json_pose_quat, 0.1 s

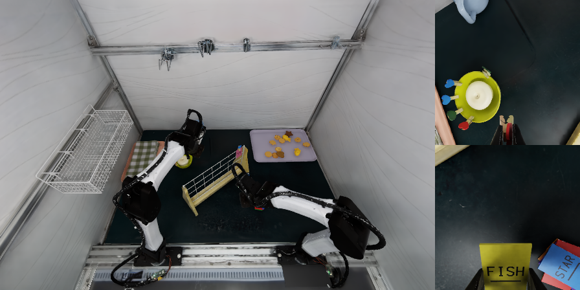R 222 -91 68, 34 15 -93, 18 -98 -9, 35. L 433 159 197, 52 -2 -85, -39 -89 -22, 8. Camera -121 33 895, 64 1 -77, -1 -100 -2
{"right": {"position": [0.222, -0.091, 0.068], "rotation": [0.060, -0.979, -0.079, -0.176], "gripper": 0.035}, "left": {"position": [0.433, 0.159, 0.197], "rotation": [0.055, -0.936, 0.225, -0.264], "gripper": 0.008}}

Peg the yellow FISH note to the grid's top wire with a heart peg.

{"right": {"position": [0.246, -0.047, 0.113], "rotation": [0.110, -0.928, -0.111, -0.338], "gripper": 0.025}, "left": {"position": [0.365, 0.133, 0.250], "rotation": [-0.026, -0.910, 0.340, -0.236], "gripper": 0.000}}
